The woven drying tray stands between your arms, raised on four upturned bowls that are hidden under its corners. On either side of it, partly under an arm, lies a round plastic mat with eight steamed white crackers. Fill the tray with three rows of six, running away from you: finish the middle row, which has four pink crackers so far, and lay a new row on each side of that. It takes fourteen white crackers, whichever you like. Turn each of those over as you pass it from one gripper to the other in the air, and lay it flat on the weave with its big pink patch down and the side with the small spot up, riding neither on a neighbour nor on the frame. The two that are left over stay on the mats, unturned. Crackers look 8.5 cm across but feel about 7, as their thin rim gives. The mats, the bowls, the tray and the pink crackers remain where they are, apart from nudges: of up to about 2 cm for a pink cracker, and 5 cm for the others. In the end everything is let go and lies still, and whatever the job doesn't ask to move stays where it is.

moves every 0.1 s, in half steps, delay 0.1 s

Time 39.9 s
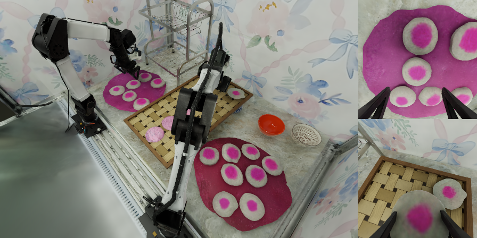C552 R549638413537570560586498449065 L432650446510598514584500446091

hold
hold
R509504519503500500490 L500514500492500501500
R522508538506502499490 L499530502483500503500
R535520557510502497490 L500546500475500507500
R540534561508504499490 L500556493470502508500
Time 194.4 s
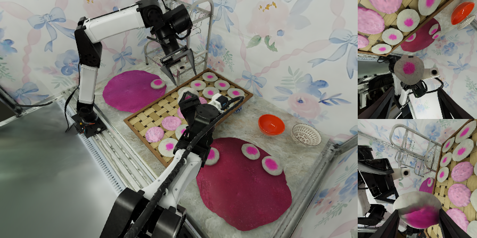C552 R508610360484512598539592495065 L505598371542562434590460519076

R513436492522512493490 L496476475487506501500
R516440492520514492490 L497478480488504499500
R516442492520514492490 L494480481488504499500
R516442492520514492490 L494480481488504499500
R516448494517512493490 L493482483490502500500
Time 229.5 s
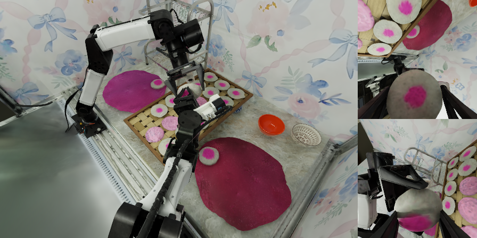C552 R509602360505494600542591503064 L510604359532564430591459505091

L498496499
L498496499
L498496499
L498496499
L498496499
L498496499
L498496499498500499462
L498496499498500499462
L500496500498500499480
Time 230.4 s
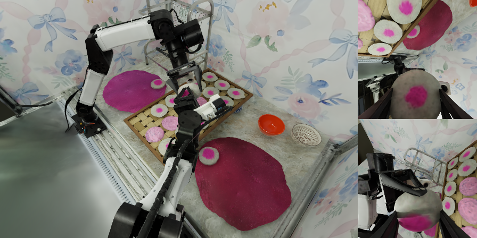C552 R510602360506494600542591503064 L510604359532564430591459505068

L500496500498500499486
L500496500498500499487
L500496500498500499487
L500496500
L500496500
L500496500
L500496500
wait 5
L501496498
hold
hold
hold
R498500499500500500530 L501496508502498497490
R500498497500500500530 L503494517506496495490
R504490481506504499519 L477480525529490487490
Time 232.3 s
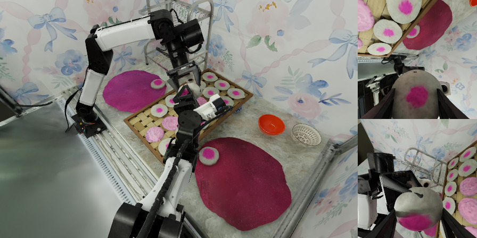C552 R509602360504494600542591504092 L510603359533564430591458505067

R514482463511508498500 L447466533553482481490
R525490451511514498500 L420480519570484481490
R534504448508518499500 L414496500578490480490
R545512451506522499500 L419530486580494484490
R550514454504524501500 L430560492584494486490
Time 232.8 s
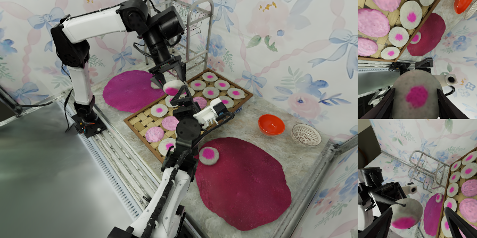C552 R510599352508487599544589508092 L493599355542577452585448491067

R555512458504526501500 L438570507585494484490
R556512459503526500500 L441560517585494477490
R560514461502528501500 L443548525584496469490
R561514463502528501500 L445540529583498466490
R563518467499528502500 L448540539581498462490
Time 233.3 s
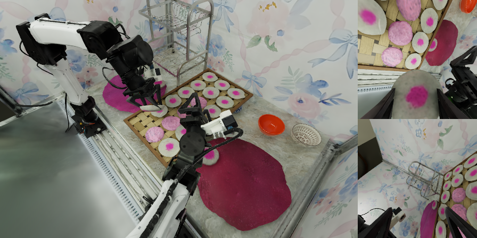C552 R519599344521483596547588506092 L474612348546587484579451463067

R565520468498528503500 L451540544582498461490
R565518468498528503500 L450550553581500462490
R564518469498528503500 L449550557580502461490
R557518472498526503500 L456564562572504475490
R552518476498522503500 L459574564565504488490
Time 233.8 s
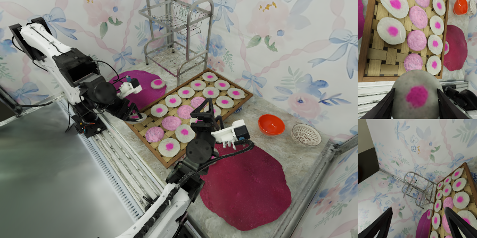C552 R529599339534483592547588499092 L457628350559580511566461436067

R542516479498520503500 L483556562551496494490
R536516484498516503500 L497538559541492497490
R525514489498512503500 L509508546532492493490
R521514491498510503500 L510498537527494493490
R517514493499510504500 L508496533525496493490
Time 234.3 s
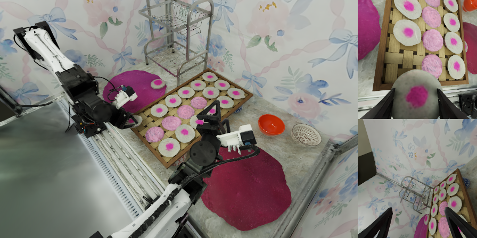C552 R533600337539483590547588496092 L454636355557579522566471431067

R515514493499508504500 L508496533525496493490
R517514493499510504500 L507496532523496495490
R517514493499510504500 L506496533523496495490
R515512493499508504500 L505496531522496496490
R512506494500506503500 L503496527518496496490
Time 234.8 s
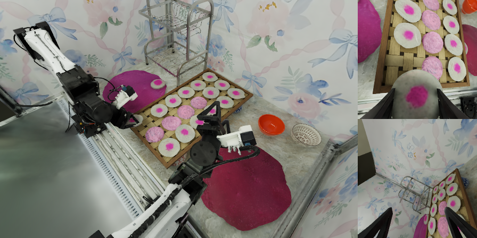C552 R534601337540485590546588494092 L454636356558577525566472430067

R509500494 L503494520513498495490
R505500496 L502496514510498497490
L500496507
hold
hold
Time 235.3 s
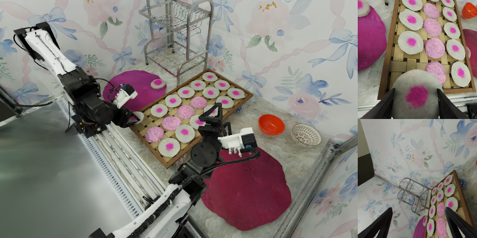C552 R535602336542484589546589494092 L455636359560574531567476429067

hold
hold
hold
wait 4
L512506511500492503490
L521514525503484507490
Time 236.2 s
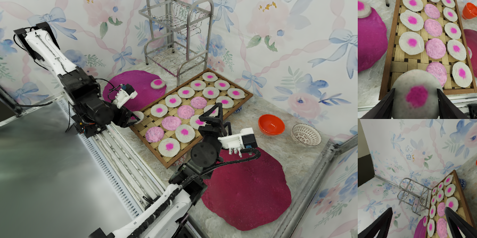C552 R535601336542484589546589494092 L455636360559574532567477429067

L527528534506478512490
L528534533510478514490
L523546523512484518490
L516554516512488521490
L509546509510494517490
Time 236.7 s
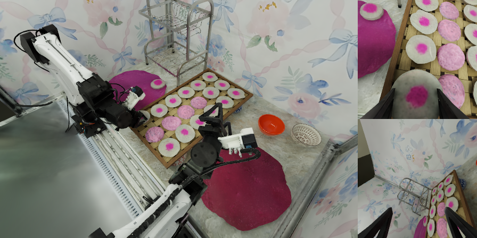C552 R535601336542484589546589494092 L459645367544577547578493438067

L506534502506496512490
L504516498503498507490
L505508496
L505506496
L505506496
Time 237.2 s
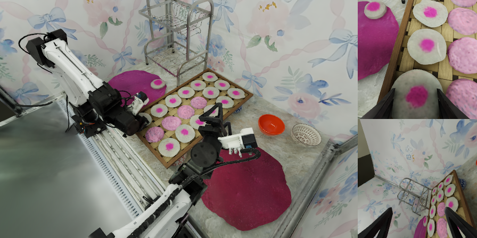C552 R535601336542484589546589494092 L459649367539577551579501438067

L505506496
L505506496
L505506496
L505506496
L505506496
L504506498
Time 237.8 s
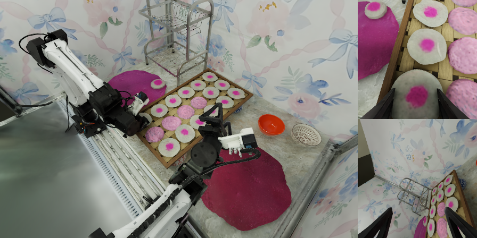C552 R535601336542484589546589494092 L459649367538577551579502439067

L503506500
L503506500
L504504498
L504506498
L504506498
L503506500
L504504498
L504504498
L503504500498500499514
L503504500498500499513
L501504498497500500510
L496502499
L494500498
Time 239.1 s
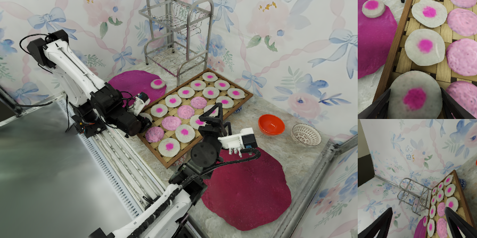C552 R535601336542484589546589494092 L461650367539577550580499439079

L493500500
L495468504493500490500
L496436509484498478500
L496404544477484464500
L495388580476472458500
L493414623484454467500
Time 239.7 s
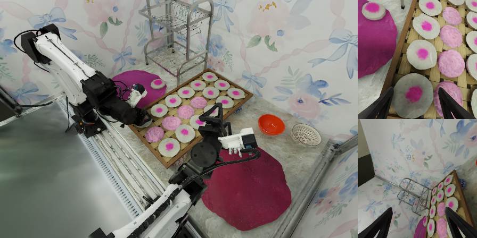C552 R535601336542484589546589494092 L462637372549575544582477447079

L490442645492444480500
L490470658499436494500
L492478659502434501500
L500474638501442498500
L504476618501452498500
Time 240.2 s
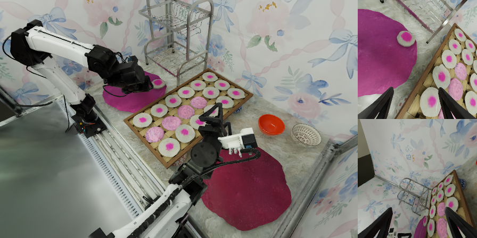C552 R535601336542484589546589494092 L461629405531573561594469489079

L504476584502466497500
L505472558502476494500
L503476530502488494500
L502482514502494497500
L501490506
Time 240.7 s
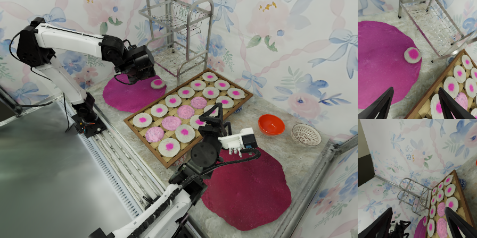C552 R535601336542484589546589494092 L461626416522572566594467504079

L500490503
L500490503
L499490504
L499490504
L499494504
L499496504
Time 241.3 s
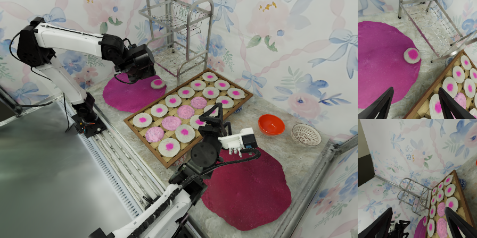C552 R535601336542484589546589494092 L462625416523572566594467504079

L498498503
hold
hold
hold
hold
hold
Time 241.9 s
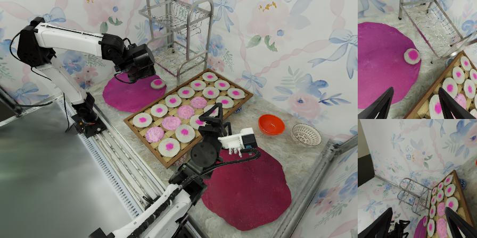C552 R535601336542484589546589494092 L461625417522571566594467505079

hold
hold
hold
hold
hold
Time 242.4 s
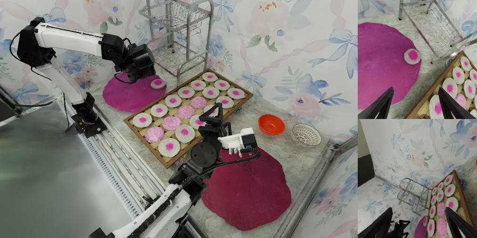C552 R535601336542484589546589494092 L461625417522571567594467505079

hold
hold
hold
hold
hold
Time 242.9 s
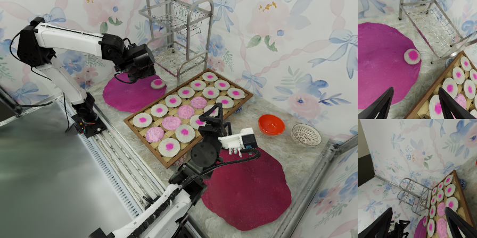C552 R535601336542484589546589494092 L461625417522571567594467505079

hold
hold
hold
hold
hold
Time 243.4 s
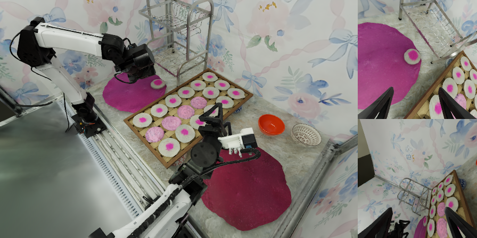C552 R535601336542484589546589494092 L461625417522571567594467505079

done
